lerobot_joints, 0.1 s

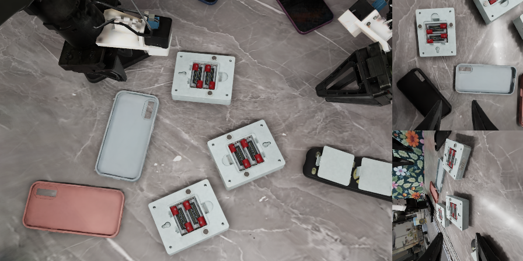R joints 1 108 67 -55 -58 -17, 307 -161 96, -8 85 -53, 18 -51 -84, 39. L joints -16 109 90 -67 20 82, 342 144 122, -4 -34 -94, -99 16 -2, 40. Camera 11 13 723, 35 3 -94, 1 -100 -3
{"right_j1.pos": 0.9, "right_j2.pos": 108.2, "right_j3.pos": 67.0, "right_j4.pos": -55.3, "right_j5.pos": -57.9, "right_j6.pos": -16.8, "right_grip.pos": 41, "left_j1.pos": -16.3, "left_j2.pos": 108.6, "left_j3.pos": 90.0, "left_j4.pos": -67.0, "left_j5.pos": 20.1, "left_j6.pos": 81.8, "left_grip.pos": 42}

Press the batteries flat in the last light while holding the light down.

{"right_j1.pos": 0.4, "right_j2.pos": 106.5, "right_j3.pos": 67.9, "right_j4.pos": -56.0, "right_j5.pos": -58.9, "right_j6.pos": -16.1, "right_grip.pos": 42, "left_j1.pos": -14.7, "left_j2.pos": 109.1, "left_j3.pos": 89.6, "left_j4.pos": -67.0, "left_j5.pos": 20.4, "left_j6.pos": 82.1, "left_grip.pos": 42}
